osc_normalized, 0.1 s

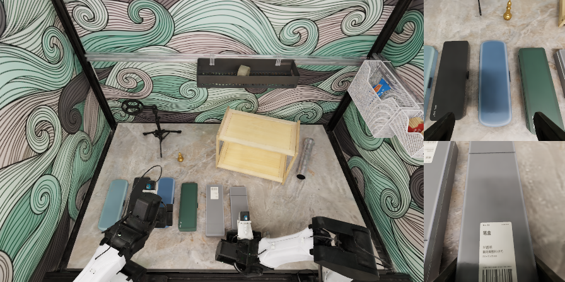R 175 -52 15, 70 0 -71, 1 -100 1, 70. L 224 253 127, 70 -1 -71, -2 -100 0, 91. Camera -121 67 899, 64 -1 -76, 0 -100 1

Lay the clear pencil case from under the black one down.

[0.001, -0.001, 0.016, 0.000, 0.000, 0.000, -0.80, 0.000, 0.000, 0.000, 0.000, 0.000, 0.000, -0.91]
